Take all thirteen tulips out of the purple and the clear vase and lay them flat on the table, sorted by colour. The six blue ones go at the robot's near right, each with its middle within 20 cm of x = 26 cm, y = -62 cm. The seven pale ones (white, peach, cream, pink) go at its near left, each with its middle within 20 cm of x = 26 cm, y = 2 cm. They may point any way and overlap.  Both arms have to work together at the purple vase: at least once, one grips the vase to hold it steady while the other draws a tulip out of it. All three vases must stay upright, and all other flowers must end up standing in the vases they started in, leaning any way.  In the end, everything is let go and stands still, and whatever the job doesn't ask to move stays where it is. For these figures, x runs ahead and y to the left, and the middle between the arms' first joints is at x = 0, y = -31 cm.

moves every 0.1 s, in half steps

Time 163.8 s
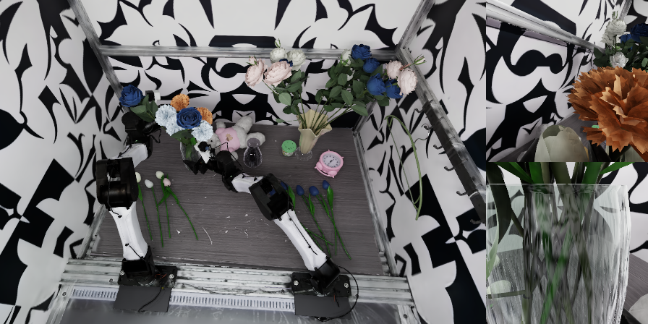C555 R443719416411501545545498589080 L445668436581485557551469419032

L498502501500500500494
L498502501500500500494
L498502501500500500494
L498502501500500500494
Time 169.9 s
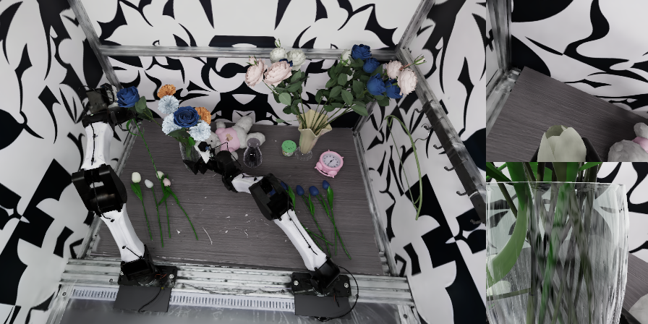C555 R443719416411501545545498589080 L390683441504560580590463523020

L514692400423474502500
L515684394423474509500
L515678388425474511500
L514670384426478514500
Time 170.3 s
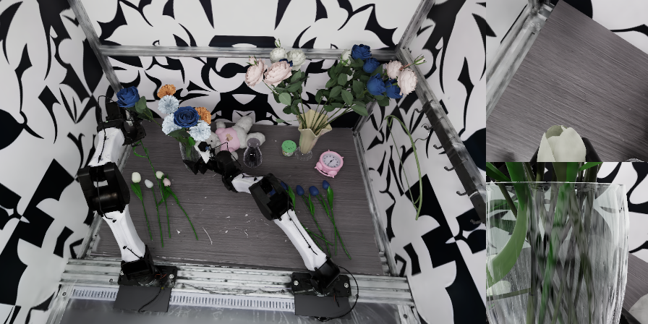C555 R443719416411501545545498589080 L392708429491583555589482541020

L513668381428478516500
L510666399441480511500
L512670416450484508500
L510660439463486500500
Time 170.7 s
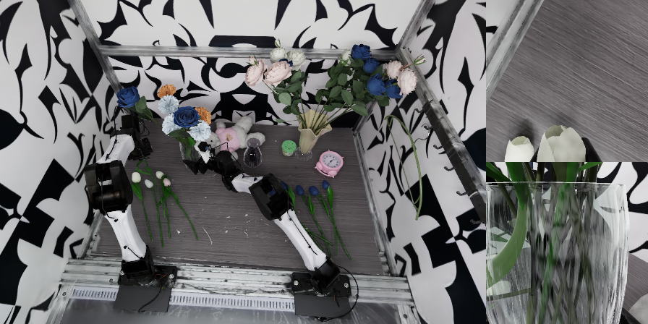C555 R443719416411501545545498589080 L392726417479591535588502547020

L510644461474488495500
L512612472484490492500
L514586477488490491500
L516566477488490491518
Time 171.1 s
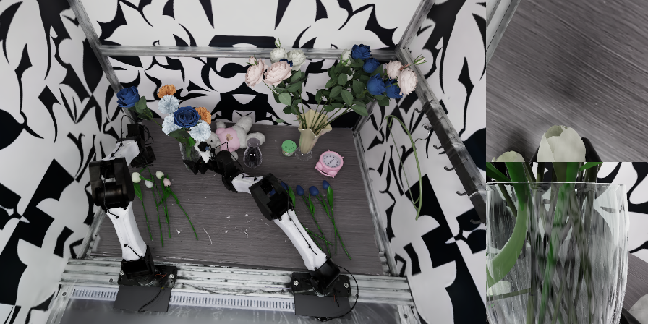C555 R443719416411501545545498589080 L391736416477592532587505548024

L517560475486490490518
L519562468484492490510
L519562466482492489500
L520564462481492487500
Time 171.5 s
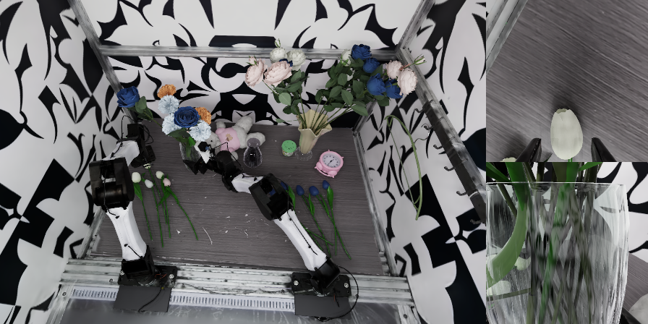C555 R443719416411501545545498589080 L391736417476591534587505549038

L520562462481492487500
L520556464482494489500
L517538474486496490500
L512516485491498494500
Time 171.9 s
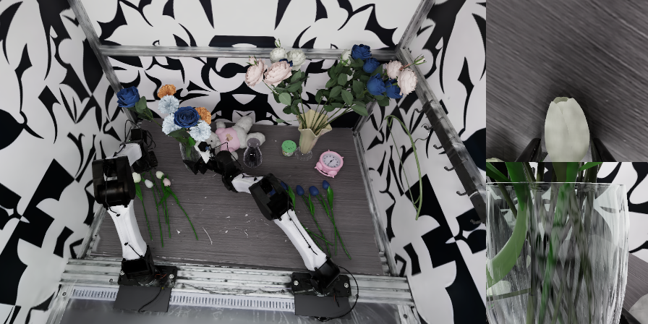C555 R443719416411501545545498589080 L392743413478594526586506551038

L505500495
L502496501
L502496501
L499496502
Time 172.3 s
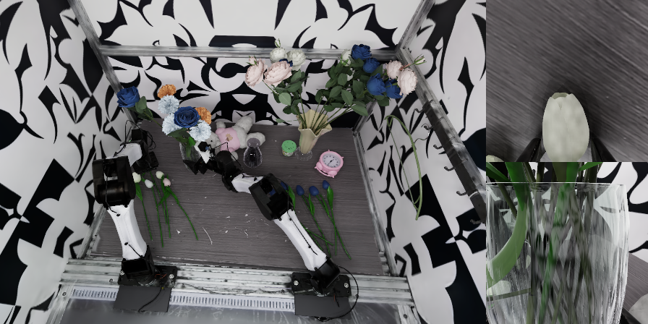C555 R443719416411501545545498589080 L393744412480595525585505552038

L499494502
L499496502
L498496506
L498494506
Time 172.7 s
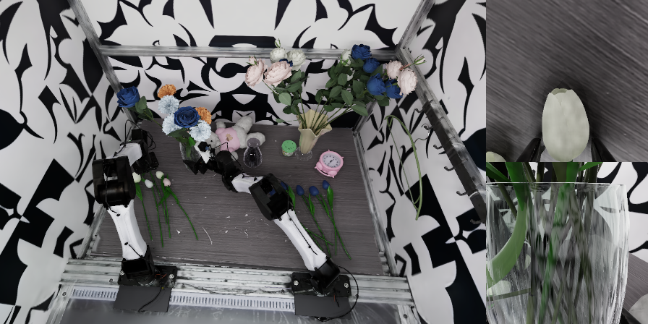C555 R443719416411501545545498589080 L394744411480595524585505552038

L497496505
L498498506
L499498504
L499498504
L499482502
L502464499
L513432483509500504500
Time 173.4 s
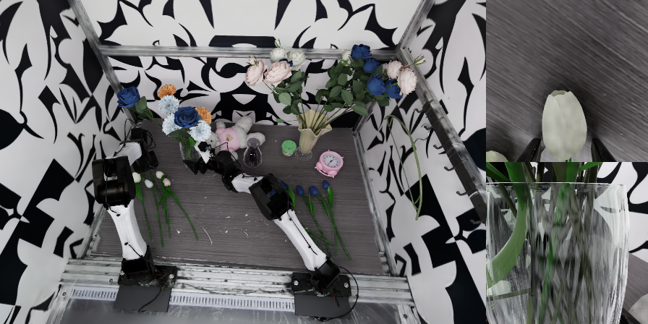C555 R443719416411501545545498589080 L394743412480595524586505552038

L522404464517500507500
L545386438539500517500
L559380425557500525500
L577386435571500535500
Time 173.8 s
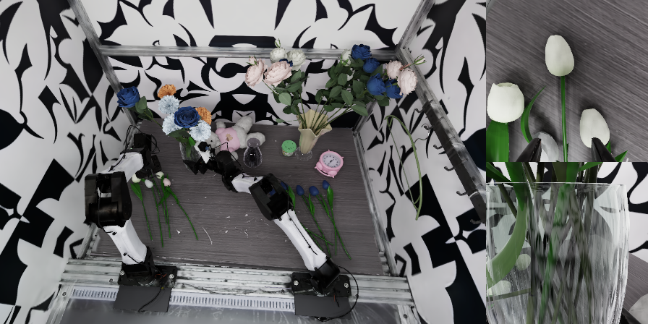C555 R443719416411501545545499589080 L404730399475589538588504548038

L582386464580500542500
L588384486586498541500
L590380487589496540500
L593372485588494536495
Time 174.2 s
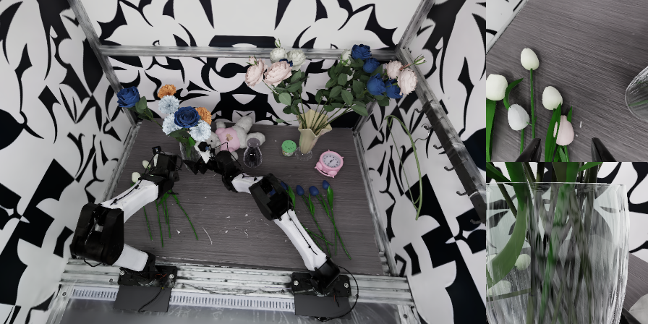C555 R443719416411501545545499589080 L424717393466564569592507539037

L591366483585494531495
L591364485578492527494
L589366482572490525494
L593368485562486525494
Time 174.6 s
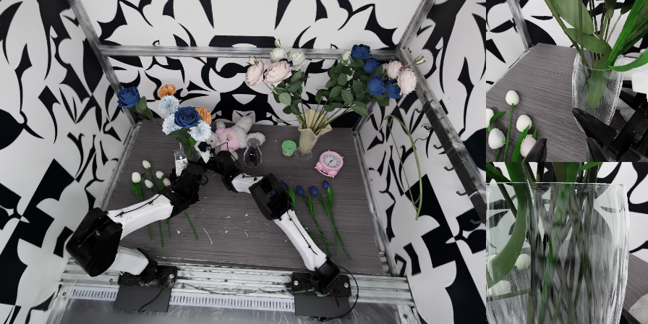C555 R443719416411501545545499589080 L446699390466530589594508534028

L598374489554484524494
L600372506546478514494
L599368518545472503494
L569386520537472493494
